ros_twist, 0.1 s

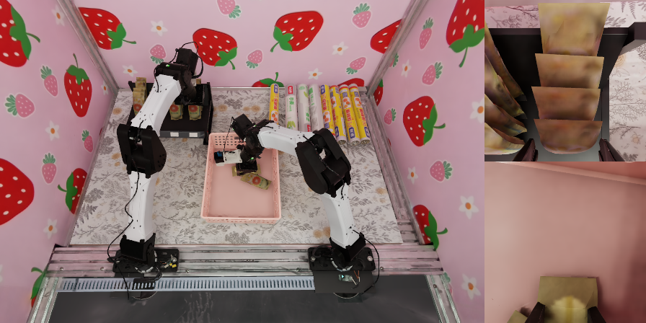R 320 14 16, -4 34 -94, 99 11 -1, 32. L 543 185 151, 44 -1 -90, -5 -100 -1, 52. Camera -167 -3 889, 51 1 -86, -1 -100 -1

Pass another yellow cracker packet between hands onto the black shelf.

right_twist: {linear: {x: 0.000, y: 0.000, z: 0.000}, angular: {x: 0.00, y: 0.00, z: 0.00}}
right_gripper: {position: 0.029}
left_twist: {linear: {x: 0.000, y: 0.000, z: 0.004}, angular: {x: 0.00, y: 0.00, z: 0.00}}
left_gripper: {position: 0.052}
